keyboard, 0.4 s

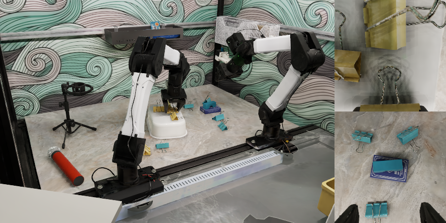R 256 411 1349, -34 73 60, 86 -1 50, 53. L 23 513 1215, -6 97 25, 98 2 19, 49. Camera 603, 0 39 92, 100 0 0

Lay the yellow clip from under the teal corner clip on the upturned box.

L> d1 f3 x11
